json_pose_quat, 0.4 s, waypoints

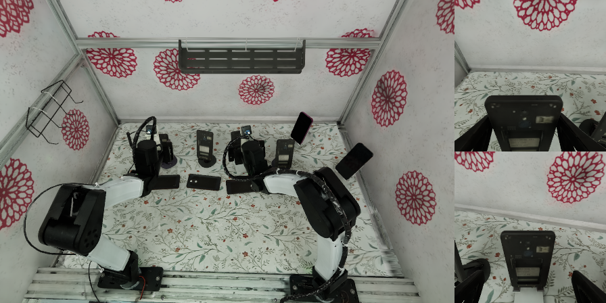R 468 -43 156, 92 25 -31, 26 -97 0, 92. L 442 279 176, 95 13 -30, 12 -99 -5, 70. Camera -148 -35 867, 63 5 -78, 6 -100 -2
{"right": {"position": [0.468, -0.043, 0.156], "rotation": [0.077, -0.803, -0.106, -0.582], "gripper": 0.092}, "left": {"position": [0.442, 0.279, 0.176], "rotation": [0.056, -0.805, -0.033, -0.590], "gripper": 0.070}}

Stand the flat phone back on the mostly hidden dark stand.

{"right": {"position": [0.492, -0.036, 0.150], "rotation": [0.080, -0.799, -0.110, -0.586], "gripper": 0.093}, "left": {"position": [0.451, 0.281, 0.169], "rotation": [0.058, -0.807, -0.032, -0.587], "gripper": 0.029}}
